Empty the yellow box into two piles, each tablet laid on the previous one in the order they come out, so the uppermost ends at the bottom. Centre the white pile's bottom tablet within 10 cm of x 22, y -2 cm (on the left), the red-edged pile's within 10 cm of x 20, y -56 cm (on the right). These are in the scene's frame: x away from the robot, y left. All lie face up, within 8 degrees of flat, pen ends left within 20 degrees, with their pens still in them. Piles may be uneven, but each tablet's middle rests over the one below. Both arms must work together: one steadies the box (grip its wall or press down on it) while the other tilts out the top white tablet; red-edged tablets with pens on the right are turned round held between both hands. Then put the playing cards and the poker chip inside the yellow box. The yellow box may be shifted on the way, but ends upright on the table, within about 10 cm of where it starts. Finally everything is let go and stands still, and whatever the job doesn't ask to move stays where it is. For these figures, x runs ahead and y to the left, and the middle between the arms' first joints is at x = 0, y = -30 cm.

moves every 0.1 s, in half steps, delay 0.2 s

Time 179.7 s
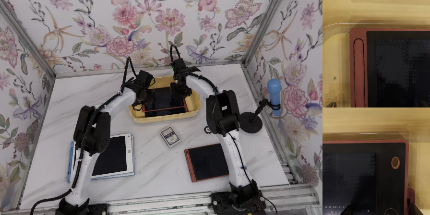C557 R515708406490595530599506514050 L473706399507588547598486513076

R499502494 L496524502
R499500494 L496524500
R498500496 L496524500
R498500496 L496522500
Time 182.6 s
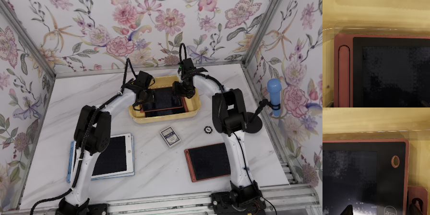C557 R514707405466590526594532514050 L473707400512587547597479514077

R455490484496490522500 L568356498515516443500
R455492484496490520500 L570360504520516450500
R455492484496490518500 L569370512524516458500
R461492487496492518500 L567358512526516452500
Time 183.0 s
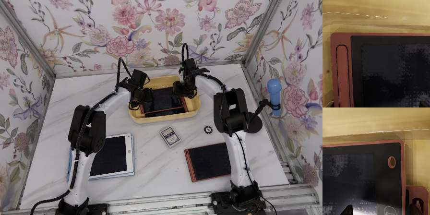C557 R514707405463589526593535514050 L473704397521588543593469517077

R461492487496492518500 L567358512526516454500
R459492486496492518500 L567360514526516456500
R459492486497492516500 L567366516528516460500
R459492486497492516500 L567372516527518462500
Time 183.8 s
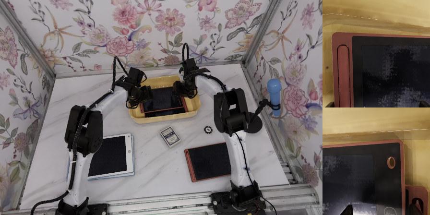C557 R514706405462589526592536514050 L473700397527586543591462519077

R471494489496494518500 L559374519529514442500
R477494492496496518500 L555370519530512432500
R481496492496498518500 L552364525532510428500
R484496495497498516500 L550360526534510429500
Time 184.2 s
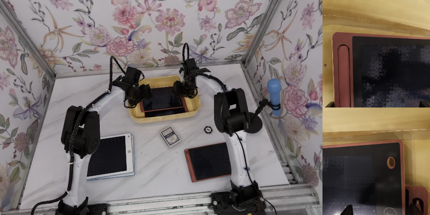C557 R514706405460588525592538513050 L473698397535583544586453520077

R490498495497500514500 L548360526536510431500
R490498497497500512500 L546368522535510443500
R492498497497500508500 L538374519533508445500
R494498499499500506500 L536376521535506441500
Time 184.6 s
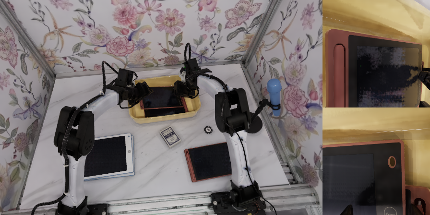C557 R513706405456586525590542513050 L475694398552570548572433520077

R498498502 L523394518531504446500
R502498504 L513406515526502456500
R504498504 L503412516525500462500
R504500504 L496414518525500470500
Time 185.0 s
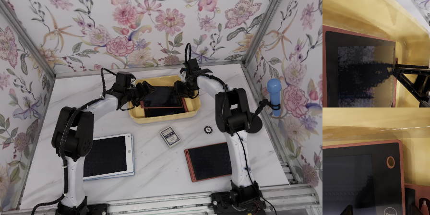C557 R512706405454585524589544513050 L480691398566556550556419517077

R506500504 L495418516522500478500
R504500504 L497416516521502484500
R506500504 L495420514521502486500
R506500504 L493424513521502488500
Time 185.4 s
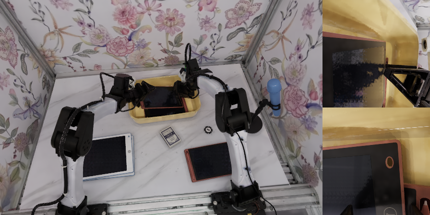C557 R512706405454585524589545513050 L480690398569550552549415516077

R506500504 L493426513521500490500
R506500504 L491432511519500492500
R506500504 L495444508514500495500
R507500507 L498468504510500497500
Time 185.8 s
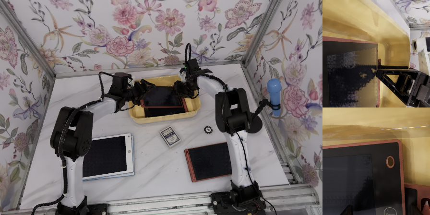C557 R512706404453585524588545513050 L480687399571546553546412513077

R509500507 L498492502
R511500507502504496500
R511500507502504496500
R511500507502504496500
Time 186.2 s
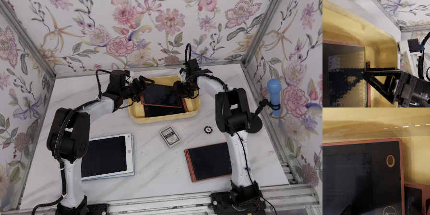C557 R511706404451584523587547513050 L479681400572542555545411509077

R512502505503504494500 L498504502502500502460
R512502505503504494500 L494508501502500504460
R512506501499502494500 L494512499502500504460
R512510495497502492500 L496512500502502504461
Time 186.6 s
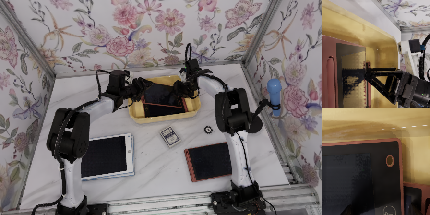C557 R512705404451584523587548512050 L479682400572542556545411509039

R517482491495502492500 L496514500502502504470
R521454488493502489500 L498510500504504504493
R519436492497500492500 L506494504508506499500
R519404508504500494500 L506498503506506499500
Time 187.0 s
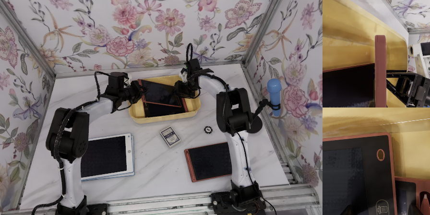C557 R513706402453586519588547509050 L476686399569546556548413512005

R523384518512498495500 L502508500502504498500
R524374526516498495500 L498516498
R546366522523498488500 L498472498499502492496
R567364516524500482500 L496424500497500484496
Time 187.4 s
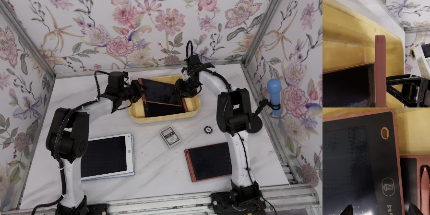C557 R514698400454588514589545507050 L477684400571543556547412508005

R600370505526502472500 L514400475500498480496
R586384509528502476500 L516410475501498484496
R594380506532500473500 L534416455505498484496
R588388504532500473500 L547458440501498488496
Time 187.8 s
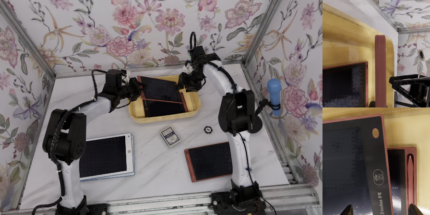C557 R523686399462591516593537509050 L476673398573537558540409508005

R592396500530500473500 L559494425495500492496
R592402500528500474500 L561504425494498496496
R570418506526502482500 L554500432498496496496
R545434512523502488500 L547494438500492496496
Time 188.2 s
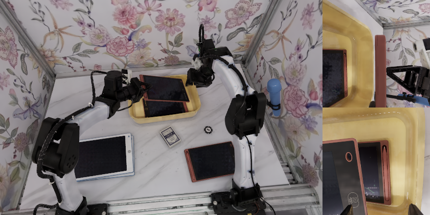C557 R533677397472593522596526512050 L484668386576534556536407507005

R523448514521500494500 L547492440502492496496
R517452515518500496500 L549496438502492498496
R517448515520500498500 L549500438500492498496
R517446517520502498500 L547502438500492498496
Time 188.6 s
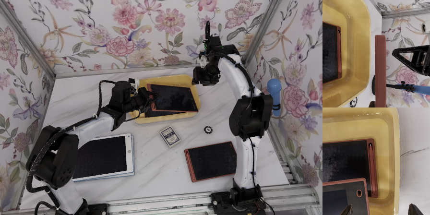C557 R537675396475594523597523512050 L492668374576533556535407507005

R517446517520502498500 L546502438500490498496
R514444519522500498500 L546504438500490498496
R510446519520500498500 L545502440500490496496
R509456517516500499500 L545504440500490496496
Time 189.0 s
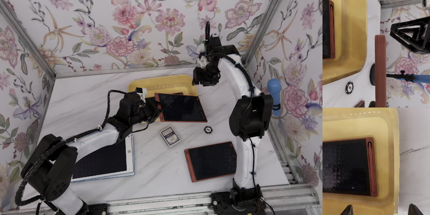C557 R537674396476594524597522512050 L501668362576533555535407507005

R507474515512502499500 L543506441500490496496
R505492510 L543506441500490496496
R503502506 L545506442502490496496
R502506502 L545508442502490496496
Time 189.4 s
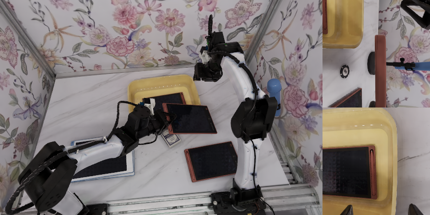C557 R538668398476592532597521514050 L509670349577533554535406507005

R500508498 L545510442503488494496
R500508498 L543518443503488494496
R498508498 L541526445503488494496
R498508498 L539536449501488494496
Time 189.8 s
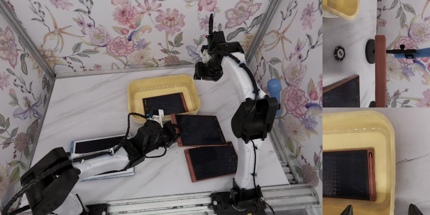C557 R538668399476591533597520514050 L518671337578531554533406506005

R500508498 L540550453500490496496
R498508498 L540566453498490498496
R498506498 L538574455498490500496
R498504500 L524558472498490500496
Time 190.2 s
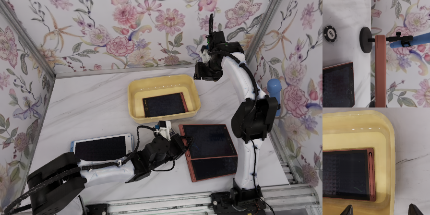C557 R538668399476592532597520514050 L525675326580527554530405504005

L515556485500492500496
L506556495500492502496
L504562496498492504496
L502558498497492508496
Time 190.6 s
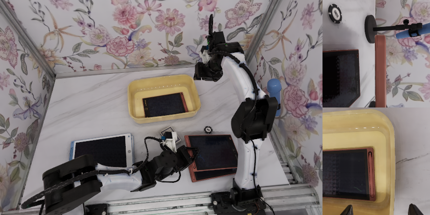C557 R538668398476592532597520514050 L529681321580526554529404504005

L504554494497494506496
L504548494497496506496
L503552494497496506496
L501554492497496508496
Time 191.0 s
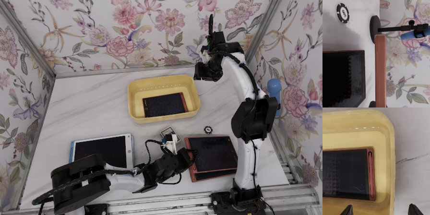C557 R538668398476592532597520514050 L530685320579527554529405505005

L501552492497496508496
L501552492497496508496
L501552494497496508496
L498550496497496508496
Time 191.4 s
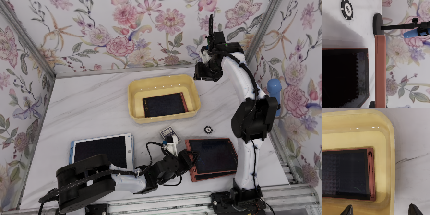C557 R538668398476592532597520513050 L530688319580528554530405505005

L498546496497496508496
L498540498497496508496
L498536498497496508496
L498536498497494508496
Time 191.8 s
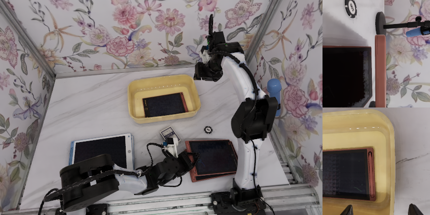C557 R538668398476592532597520513050 L531690318580528554530405505005

L498536498497496508496
L498532498497496506496
L498520502
L498508502
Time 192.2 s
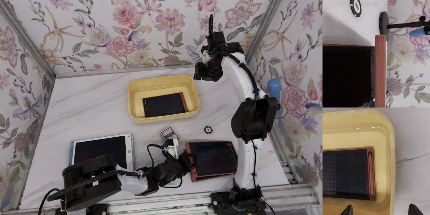C557 R538668398476592532597520513050 L531693318579530554532406506005

L498508502
L498506502
L498506500
L498506500
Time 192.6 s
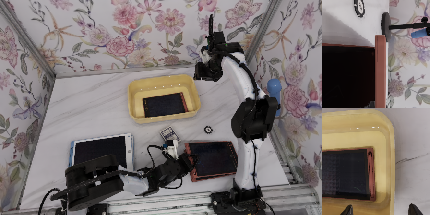C557 R538668398476592532597520513050 L530693318578530555532405506005

L498506500
L498506500
L498506500
L498506500
L498506500
L498506500
L498506500
L498506500
L498504500
L498506500
L498506500
L498504500
L498504500
R500498500500500500509 L500506500499500506540
R500500500500500500509 L500508500499500510540
R500498500500500500506 L500508500499500512540
L504500500499500510533
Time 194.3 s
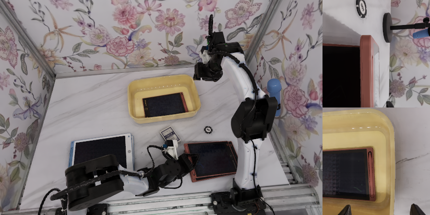C557 R538668399476592532597520513058 L530695318577533555535407507042

L514494503499500514527
L524488504498500518511
L530488505498500522500
L530492503496500526500
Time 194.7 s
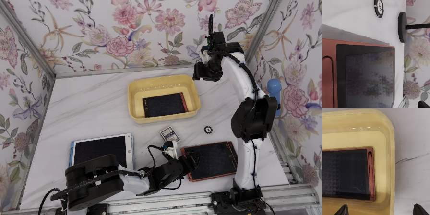C557 R538668399476592532597520513059 L530699318573542554545411509075

L504500496495502534500
L479510492492502542500
L459518488492500547500
L447516485492500549500
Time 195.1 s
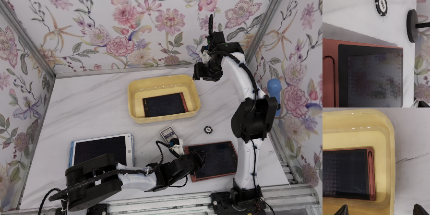C557 R538668399476592532597520513059 L533699319566553553557419511075

L429516482490500549500
L416514479490500547500
R500502500 L420486477490502545500
R502502498 L436454478491504539500
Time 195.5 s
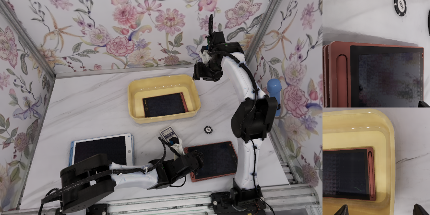C557 R538668399476592532597520513059 L526701317554568550573433514075

R490508497496498500500 L451424510492506525500
R478516494494498497500 L461410539493508513500
R471520491492498497500 L457422555491510509500
R467524489490496495500 L451436562489508509500
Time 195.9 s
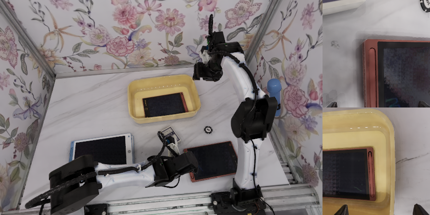C557 R538669399476592531597520513059 L519695317542578546583447514075

R461522489490496495500 L455440554489510509500
R463520491492496495500 L461432553489512507500
R477514490494498496500 L475440534492510501500
R477514490495498494500 L475446538494510501500
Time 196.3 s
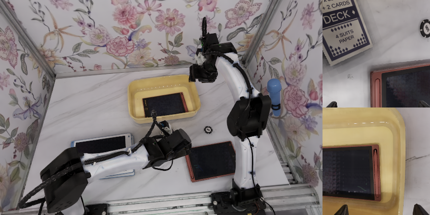C557 R532672398476593527597520515059 L511690329537583541587454516075

R477514490495498494500 L468458543494508503500
R469518491493498493500 L463454561494506505500
R475518490492498495500 L471462552
R475520490492498495500 L472478550496504506500
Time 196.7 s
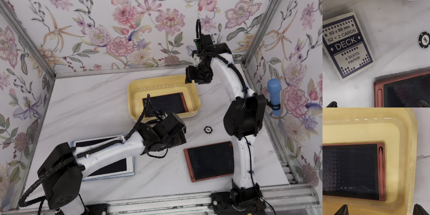C557 R529674397477594524597519515059 L506683338536585539588456515075

R477520490493498493500 L468492547493506509500
R473520492493496493500 L462488563493506509500
R477518492495496494500 L469484552496504506500
R479524488494496496500 L467484551496504506500
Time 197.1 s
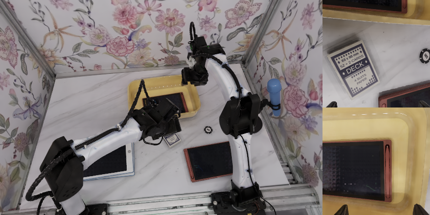C557 R525677397478595521597519516059 L502682348532587537591460515075

R481526490494498496500 L468486549495504508500
R479532492492498495500 L464488565495504510500
R482532494495498494500 L468490549496502506500
R484536497495496494500 L463492551495502508500
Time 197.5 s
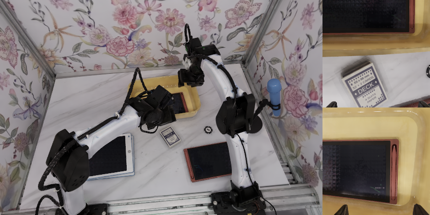C557 R522679396478596519597518517059 L496681358528589536592465515075

R488534497496498496500 L464492549493504507500
R490536499496498496500 L462488565493504509500
R492544499494498496500 L451494574493502509500
R496554498494496496500 L448500572491502509500
